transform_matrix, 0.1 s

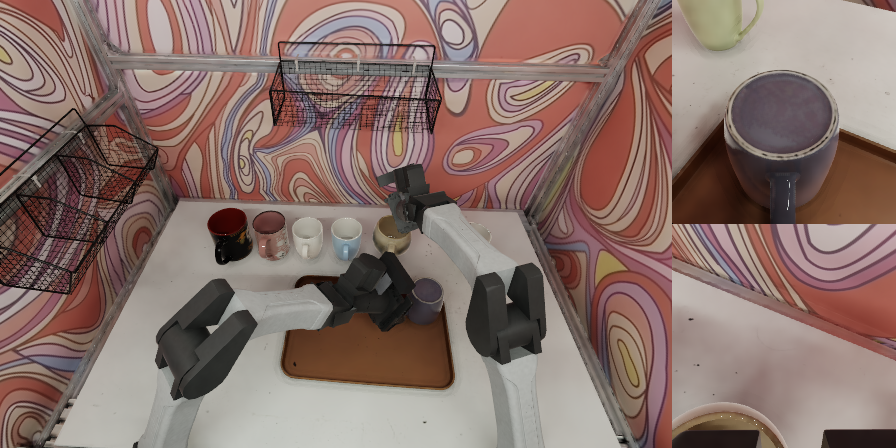R 564 -154 116, 72 2 -70, 29 -92 27, 5. L 348 -120 45, 36 -75 -55, -90 -44 1, 45. Camera -85 -11 790, 69 5 -72, 6 -100 -1
right matrix: 0.634 0.287 0.718 0.564 0.390 -0.920 0.024 -0.154 0.668 0.265 -0.695 0.116; gripper: 0.005
left matrix: 0.249 -0.900 0.359 0.348 -0.496 -0.437 -0.751 -0.120 0.832 0.009 -0.555 0.045; gripper: 0.045

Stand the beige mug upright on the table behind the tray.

right matrix: 0.623 0.290 0.727 0.568 0.394 -0.919 0.029 -0.149 0.676 0.269 -0.686 0.098; gripper: 0.000
left matrix: 0.226 -0.896 0.383 0.358 -0.457 -0.444 -0.771 -0.132 0.860 -0.001 -0.510 0.050
